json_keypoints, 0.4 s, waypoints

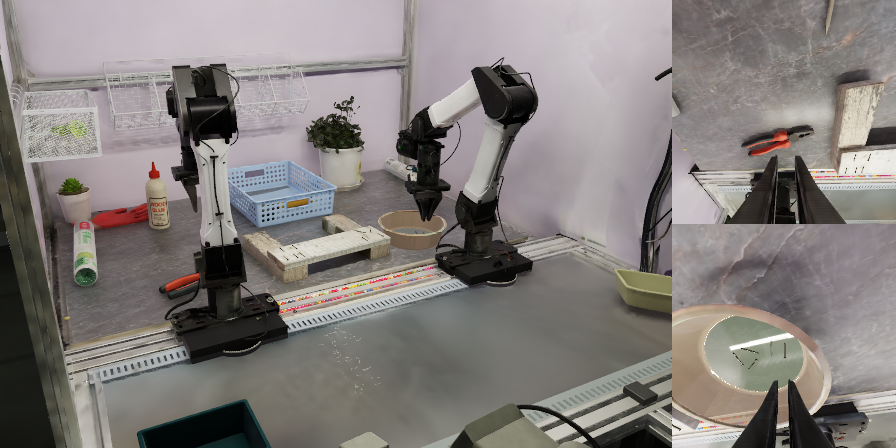R 183 -284 59, -2 0 -100, -24 -97 0, 11. L 281 274 147, -1 0 -100, -3 -100 0, 20. Camera -931 530 587, 83 -41 -38, -44 -90 0
{"right": {"points": [185.7, -283.8, 179.3, 186.9, -268.6, 59.3, 179.4, -298.8, 59.4]}, "left": {"points": [282.1, 274.0, 267.2, 280.3, 254.2, 147.2, 281.4, 294.1, 147.2]}}

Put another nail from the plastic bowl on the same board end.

{"right": {"points": [185.2, -285.1, 160.1, 187.5, -270.5, 40.0, 180.2, -299.6, 40.1]}, "left": {"points": [282.4, 274.0, 267.0, 280.4, 254.4, 146.9, 281.4, 294.2, 147.0]}}
